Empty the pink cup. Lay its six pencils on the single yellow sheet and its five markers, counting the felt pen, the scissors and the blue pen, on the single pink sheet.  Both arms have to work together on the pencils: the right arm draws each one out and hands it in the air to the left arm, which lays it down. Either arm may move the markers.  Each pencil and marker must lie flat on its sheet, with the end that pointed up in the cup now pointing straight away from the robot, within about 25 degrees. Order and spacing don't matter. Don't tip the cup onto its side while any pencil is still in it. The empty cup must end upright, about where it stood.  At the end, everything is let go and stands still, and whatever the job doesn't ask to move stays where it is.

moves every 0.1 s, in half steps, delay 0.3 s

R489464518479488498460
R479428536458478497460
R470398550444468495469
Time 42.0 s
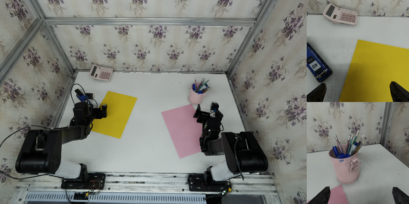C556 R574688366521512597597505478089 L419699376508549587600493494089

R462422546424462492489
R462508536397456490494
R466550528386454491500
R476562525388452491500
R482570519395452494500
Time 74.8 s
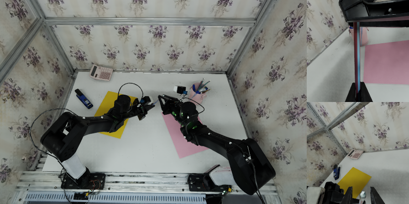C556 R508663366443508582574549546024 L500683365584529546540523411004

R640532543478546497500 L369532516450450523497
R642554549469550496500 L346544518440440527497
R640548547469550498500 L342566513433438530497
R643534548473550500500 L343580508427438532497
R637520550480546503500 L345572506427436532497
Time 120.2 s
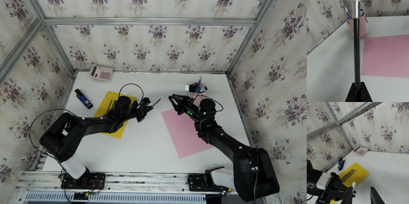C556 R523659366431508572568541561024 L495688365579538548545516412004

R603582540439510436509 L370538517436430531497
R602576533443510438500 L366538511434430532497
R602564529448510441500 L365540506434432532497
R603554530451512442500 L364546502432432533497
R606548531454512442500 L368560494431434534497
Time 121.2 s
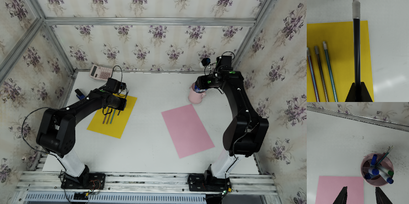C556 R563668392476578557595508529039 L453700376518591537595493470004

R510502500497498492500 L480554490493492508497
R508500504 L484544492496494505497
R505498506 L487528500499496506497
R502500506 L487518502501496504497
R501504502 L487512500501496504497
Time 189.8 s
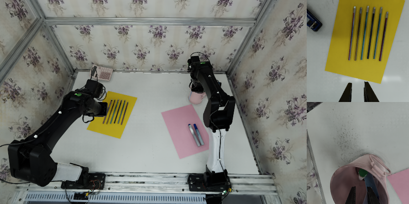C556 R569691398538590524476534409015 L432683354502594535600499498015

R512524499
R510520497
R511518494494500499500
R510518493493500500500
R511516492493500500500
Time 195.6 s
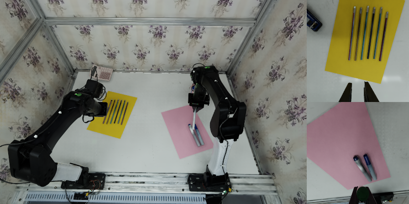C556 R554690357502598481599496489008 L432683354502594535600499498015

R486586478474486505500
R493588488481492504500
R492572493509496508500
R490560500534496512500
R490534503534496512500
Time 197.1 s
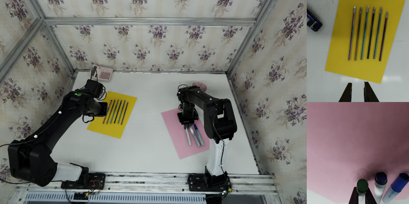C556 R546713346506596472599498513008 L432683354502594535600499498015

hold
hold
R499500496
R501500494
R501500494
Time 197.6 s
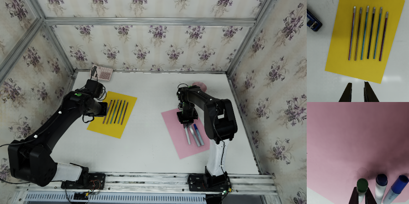C556 R545713347505597474599499514008 L432683354502594535600499498015

R501500494
R499500496
hold
R500500497498500501514
R500500497498500501512
R502498496497500500508
R504494492
R507476492
R506458491
R505430494
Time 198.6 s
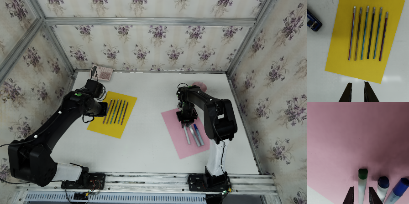C556 R545714348503597476599500514020 L432683354502594535600499498015

R505406496
R519380518511498502500
R534366535522496503500
R548360547531494504500
R556362555535494504500
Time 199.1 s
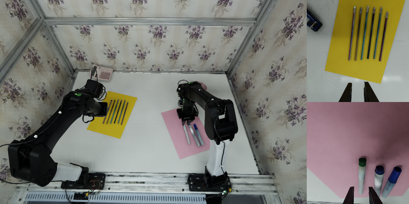C556 R544706350503597476599501514020 L432683354502594535600499498015

R561376562538492504500
R560392567540490503500
R561422572542488503520
R560444577545488504520
R560470590552486506511
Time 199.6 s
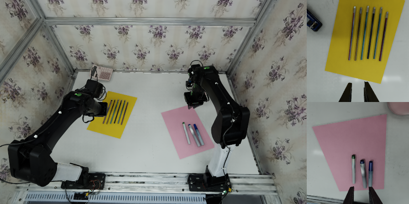C556 R551681363496600500599503516020 L432683354502594535600499498015

R558482607560486510500
R555492616566486511500
R555490626571486512500
R534480602558488507500
R516468575542490503500
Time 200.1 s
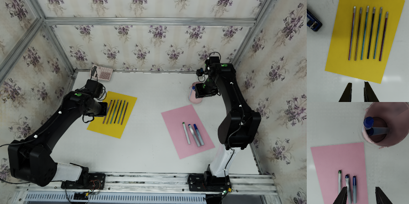C556 R563676376492596525598503521039 L432683354502594535600499498015

R504462549530492500500
R497468530520494500500
R500474520516496501500
R500476517513498500500
R502478513512498499500
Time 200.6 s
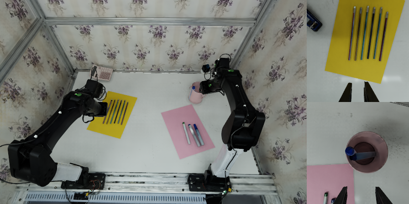C556 R569678388486589544597502525039 L432683354502594535600499498015

R503482508507500500500
R504486505
R503492500
R503496500
hold
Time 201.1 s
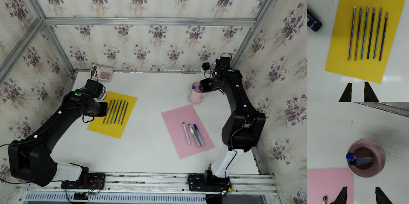C556 R569676390486586549596501527039 L432683354502594535600499498015

hold
hold
hold
hold
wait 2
R495504506504524499481
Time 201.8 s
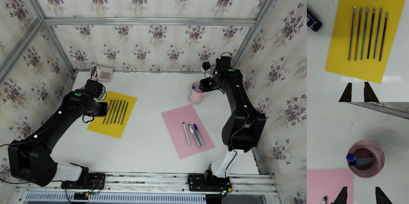C556 R569675390485586550596501527039 L432683354502594535600499498015

R491504514509548496481
R488508521512568493489
R488514524512578493500
R498518527515586494500
R509522526515592494500
R514528525514590492500
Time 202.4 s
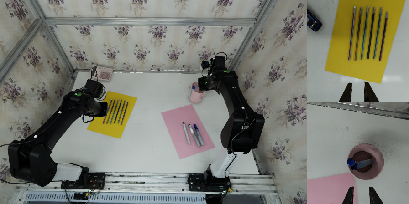C556 R565673392496584555599498511021 L432683354502594535600499498015

R514534525511586492500
R510538530511594492500
R509534528513602490500
R504536522512604489500
R506540511509602486500
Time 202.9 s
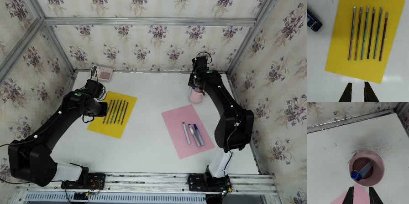C556 R561673396524578558594498465021 L432683354502594535600499498015

R518542491501576484500
R530540473494550485500
R535536464488530484500
R528528474491518484500
R521524484492512486500
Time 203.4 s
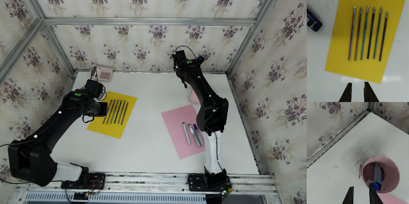C556 R556674405550572548565505424021 L432683354502594535600499498015

R517526490492508486500
R516526491490506487500
R511526494493504490500
R506522498492502493500
R502512499
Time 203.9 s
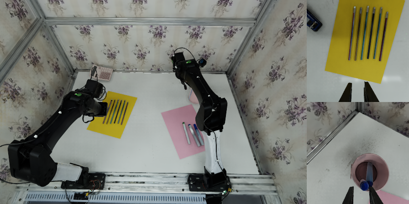C556 R559675402557571542558501419021 L432683354502594535600499498015

R500504500
hold
R498492501
R498492501
R500492503
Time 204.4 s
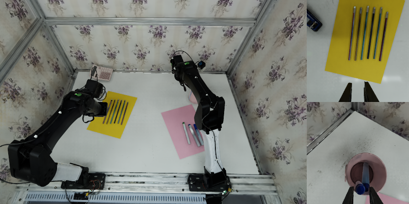C556 R560679401560570538557495418021 L432683354502594535600499498015

R500494503
R498494501
R498496501
R498496501
R498496501
R498510501504504499506
R499526498509510496506
R503540500508510497496
R504546499505506496493
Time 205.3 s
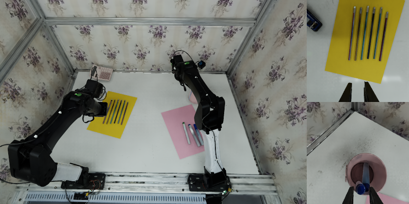C556 R560678401560570538557496418021 L432683354502594535600499498015

R501534504506504498500
R501528504507502500500
R502520506507502500500
R502518503507502500500
R502508503507502500500
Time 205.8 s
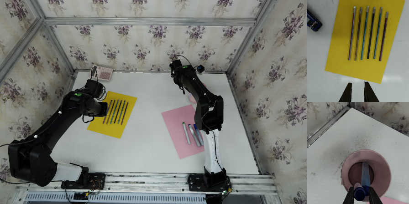C556 R561686401563569536554495416020 L432683354502594535600499498015

R502504503507502500500
hold
hold
R499502496
R501502494
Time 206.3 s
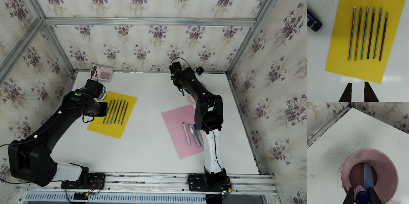C556 R561689402564568537553497416020 L432683354502594535600499498015

R499500496
R496500495
R498500497
R498500497
R498500497
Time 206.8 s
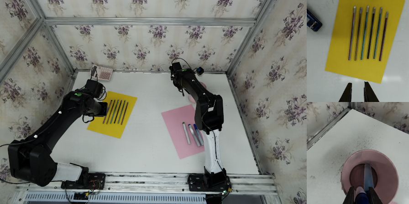C556 R561689402564567538553498415020 L432683354502594535600499498015

hold
R498500497498498501480
R499500498498500501480
R499498498497500500487
R500498500497500500487
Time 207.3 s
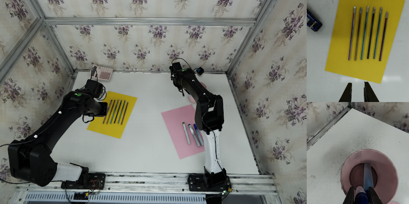C556 R561689402563567538553498415017 L432683354502594535600499498015

R500498500499500498487
hold
R501498504
R501498504
R501498504
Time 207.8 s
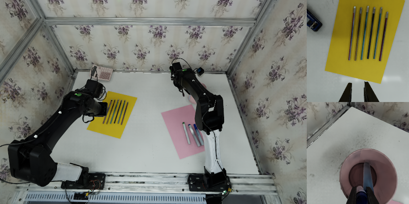C556 R561689401563568537553497415013 L432683354502594535600499498015

R501500504
hold
hold
hold
hold
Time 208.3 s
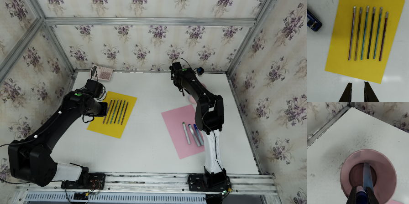C556 R561689401563568537553498415013 L432683354502594535600499498015

hold
R501486502500500500507
R500470503
R506452501
R510446497
R517440492493500498500
R519434488490500497500
R524424485490492500500
R529418478491486504500
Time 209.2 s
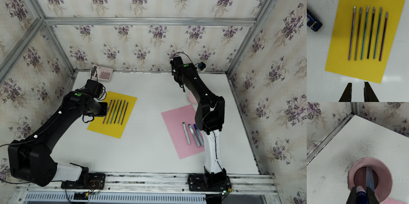C556 R561678403562567541553503415013 L432683354502594535600499498015

R532416473492474509500
R531396472498462517500
R520378467503448520500
R509376468504440522500
R483424468490430520500
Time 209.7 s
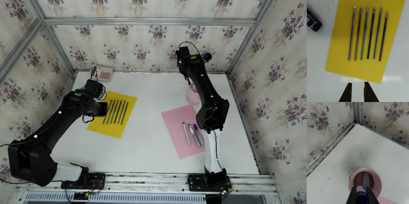C556 R565664403558568544558503419013 L432683354502594535600499498015

R464474469474424515500
R446524455458422514500
R436548435448422511500
R427574410440428513500
R422592389435436514500
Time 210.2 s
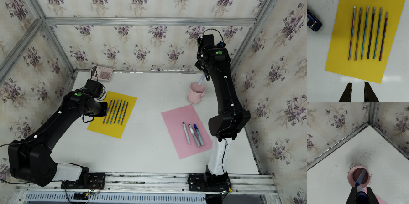C556 R568647397534575556580508440013 L432683354502594535600499498015

R417600372432442513500
R413596368435446514500
R414590369436450515500
R420588370438452517500
R423588370438454517500
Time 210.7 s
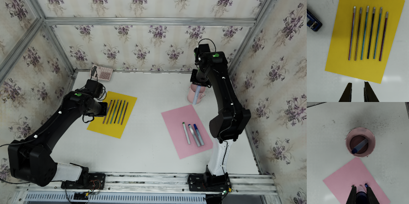C556 R557664381513594530596495473013 L432683354502594535600499498015

R424588369436456515500
R433584388441462514500
R445586406444470512500
R463594438450482507500
R478604457452490503500
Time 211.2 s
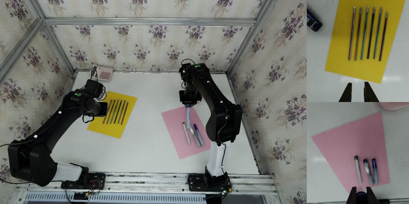C556 R543683360506600494600494503013 L432683354502594535600499498015

R486596471462496503500
R487586480472498503500
R490570483486500505500
R489560488496500508500
R490556490503500508500
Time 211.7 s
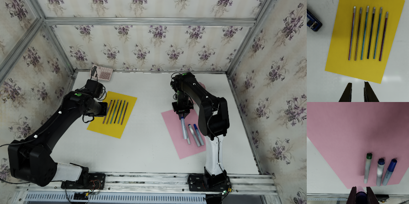C556 R539701354508596471599496514013 L432683354502594535600499498015

R488554497510500510500
R486538498509500508500
R486518501507500510500
R484500502506500508500
R487496500504500509500
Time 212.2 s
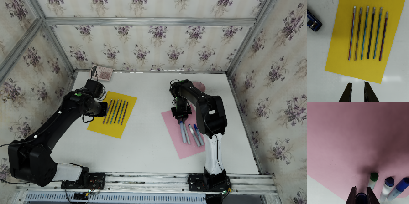C556 R539713353508595471599496514014 L432683354502594535600499498015

R488496497503500508500
R489496496503500508500
R489494496502500506500
R490494497500500507500
R490496497
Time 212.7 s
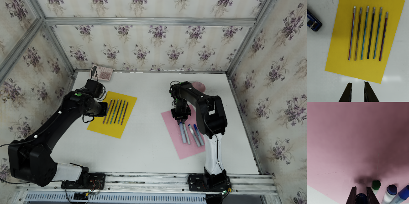C556 R538715353507596473599497514014 L432683354502594535600499498015

R495498496
R499498496
R501498494
R502500496
R504498495
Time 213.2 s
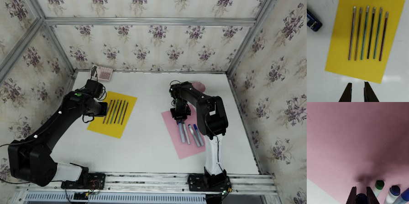C556 R537714354504597475599500514013 L432683354502594535600499498015

R504498495
R505498496
R505498496
R505498496
R505498496
R504498495499500498514
R505498496499500498512
R505496496499500498507
R503496498
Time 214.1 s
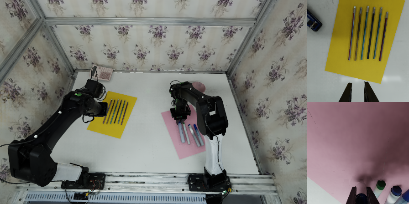C556 R537714354503597474599500514013 L432683354502594535600499498015

R503478498
R502462499
R501434502
R499412508
R519390528517498502500
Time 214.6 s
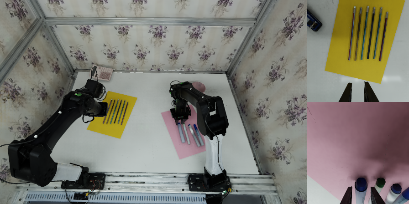C556 R537713352504596473599500514025 L432683354502594535600499498015

R538378544526496505500
R554372555534494505500
R565372566539494506500
R567388572542492506500
R565402574544488505500
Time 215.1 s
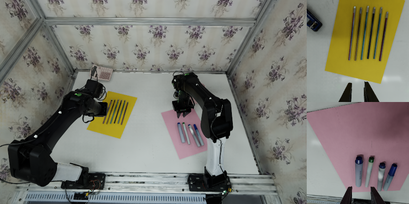C556 R539695357501598482599502515025 L432683354502594535600499498015

R567432580546488505514
R565452586550486507514
R567476600557486510509
R567494612563486510500
R564502625567486512500
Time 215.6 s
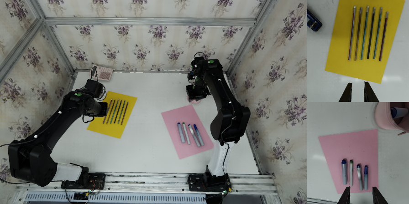C556 R553675369496600508598502518034 L432683354502594535600499498015

R562500636572484513500
R536488615560486510500
R513478588548488507500
R495468564535490504500
R485474546525492504500
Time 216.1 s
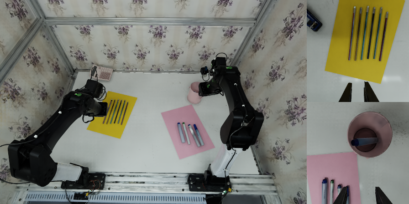C556 R567677380491594532598503522039 L432683354502594535600499498015

R489480536520494503500
R490482530517496502500
R491486524514496502500
R493490518508498501500
R496494511
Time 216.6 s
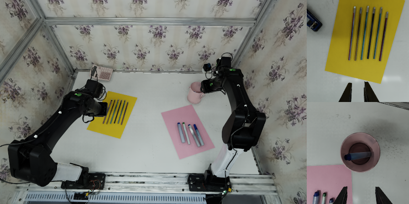C556 R570676388487588546597501525039 L432683354502594535600499498015

R499496506
hold
hold
hold
R501502504501474492478
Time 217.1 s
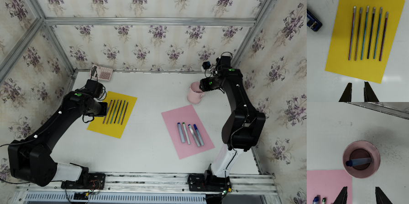C556 R569675391486586549596501527039 L432683354502594535600499498015

R499506508502448486478
R497512510502426479487
R498528507498416477500
R500546500491412474500
R498548494489410476500
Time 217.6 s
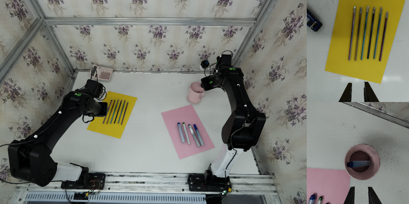C556 R568672393482584551592495540018 L432683354502594535600499498015

R493546490489414476500
R492546486489416478500
R491554484488410477500
R493564488488402474500
R490586487485400474500
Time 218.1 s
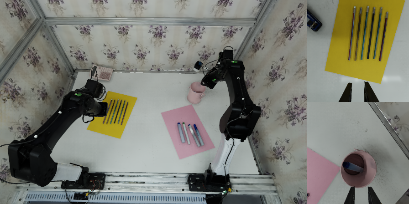C556 R568673397473586543559480578018 L432683354502594535600499498015

R490602483482398473500
R492588473481428482500
R493564468480454490500
R494540462481476494500
R497530470483488498500
